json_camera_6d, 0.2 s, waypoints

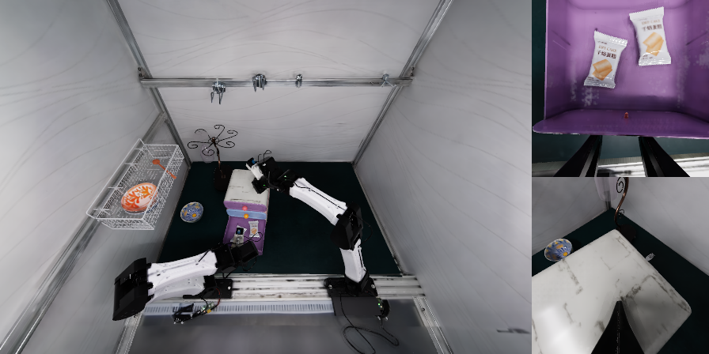R -52 24 839, -53 4 85, 69 -55 46, 0. L -123 350 807, 1 23 97, 99 11 -4, 44. Camera 903, 0 -64 -77
{"right": {"position": [-0.052, 0.024, 0.839], "rotation": [-0.487, -0.831, -0.269, 0.694, -0.555, 0.459], "gripper": 0.000}, "left": {"position": [-0.123, 0.350, 0.807], "rotation": [0.118, -0.967, 0.226, 0.993, 0.111, -0.041], "gripper": 0.044}}

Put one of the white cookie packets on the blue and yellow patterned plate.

{"right": {"position": [-0.051, 0.030, 0.845], "rotation": [-0.500, -0.830, -0.248, 0.694, -0.555, 0.459], "gripper": 0.000}, "left": {"position": [-0.131, 0.350, 0.786], "rotation": [0.094, -0.970, 0.223, 0.995, 0.089, -0.035], "gripper": 0.044}}
